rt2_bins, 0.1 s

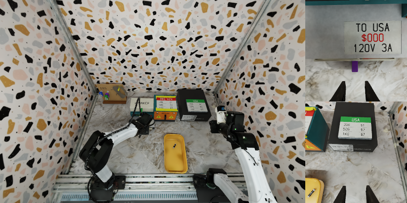R 269 -314 252, 71 0 -70, 0 -100 1, 30. L 315 116 66, 42 -1 -91, -2 -100 0, 29. Camera -100 59 905, 63 -2 -78, -1 -100 2

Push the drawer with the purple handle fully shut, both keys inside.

0 128 128 128 128 128 128 174 130 127 121 128 128 128 173
